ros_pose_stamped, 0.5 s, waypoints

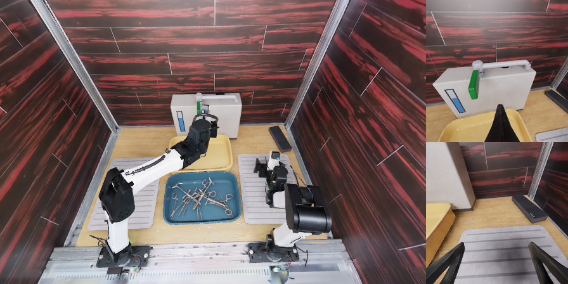R 385 -339 114, 97 -4 -25, -6 -100 -7, 95. L 471 -48 332, 98 -16 -13, -16 -99 -2, 0. Camera -125 -57 894, 63 -1 -77, -3 -100 0
right_pose: {position: {x: 0.3845, y: -0.3392, z: 0.1136}, orientation: {x: -0.789, y: 0.048, z: -0.612, w: 0.010}}
right_gripper: {position: 0.0946}
left_pose: {position: {x: 0.4711, y: -0.0476, z: 0.3321}, orientation: {x: 0.747, y: -0.067, z: 0.659, w: 0.048}}
left_gripper: {position: 0.0000}

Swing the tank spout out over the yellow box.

left_pose: {position: {x: 0.5429, y: -0.0425, z: 0.3261}, orientation: {x: 0.734, y: -0.046, z: 0.677, w: 0.033}}
